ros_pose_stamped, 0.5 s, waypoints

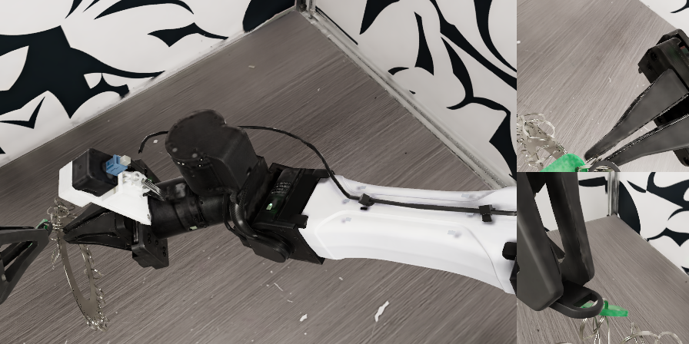R 434 19 239, 44 87 -23, 89 -46 -1, 5. L 431 61 281, 22 -80 -55, -80 -48 37, 17. Camera 136 -4 753, 41 -30 -86, -59 -81 0
right_pose: {position: {x: 0.4335, y: 0.0193, z: 0.2392}, orientation: {x: -0.671, y: -0.406, z: -0.528, w: 0.326}}
right_gripper: {position: 0.0052}
left_pose: {position: {x: 0.4312, y: 0.0606, z: 0.2806}, orientation: {x: 0.805, y: -0.359, z: 0.301, w: 0.364}}
left_gripper: {position: 0.0171}

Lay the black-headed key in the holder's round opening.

right_pose: {position: {x: 0.4343, y: 0.0189, z: 0.2395}, orientation: {x: -0.672, y: -0.405, z: -0.529, w: 0.324}}
right_gripper: {position: 0.0000}
left_gripper: {position: 0.0127}
